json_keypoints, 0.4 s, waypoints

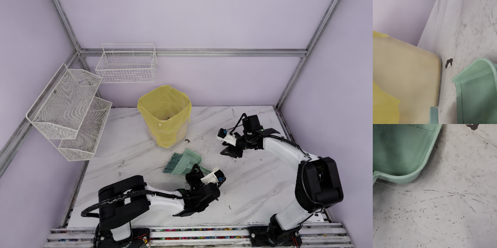R 349 -130 122, 24 60 -76, 95 -32 5, 45. L 252 6 122, 96 -5 -27, -27 -40 -88, 8. Camera -128 71 893, 63 -2 -77, -2 -100 1
{"right": {"points": [320.4, -202.0, 214.2, 318.1, -119.9, 120.8, 380.1, -140.6, 124.0]}, "left": {"points": [136.7, 12.7, 154.8, 248.2, 0.8, 109.7, 255.8, 11.8, 134.2]}}

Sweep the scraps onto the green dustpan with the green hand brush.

{"right": {"points": [317.4, -205.0, 213.3, 310.3, -122.1, 120.8, 373.2, -142.0, 121.7]}, "left": {"points": [142.1, -31.8, 142.2, 256.2, -50.9, 108.7, 260.9, -43.9, 126.8]}}
